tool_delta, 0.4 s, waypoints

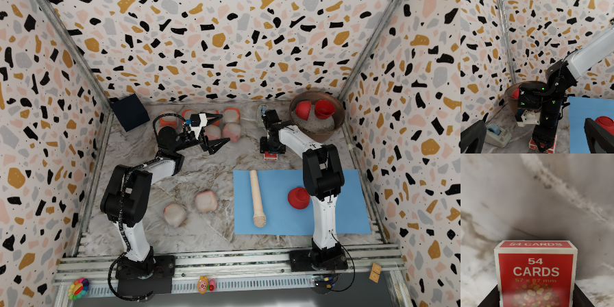R 186 960 552, 1 98 22, 100 0 -3, 58. L -19 707 494, 95 -17 26, 27 5 -96, 93. Camera 978, 1 87 49, 100 -1 0

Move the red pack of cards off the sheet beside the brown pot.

R500500500500500500520 L501500500500500500501
